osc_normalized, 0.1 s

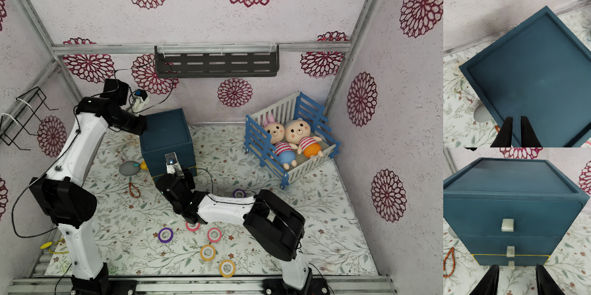R 353 88 176, 91 26 -33, 28 -96 3, 41. L 481 206 266, 52 -21 -83, -37 -93 0, 9. Camera -139 -80 884, 64 0 -76, -1 -100 -1

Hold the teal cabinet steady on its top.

[0.000, 0.000, 0.000, 0.000, 0.000, 0.000, 0.15, 0.000, 0.000, 0.000, 0.000, 0.000, 0.000, 0.83]
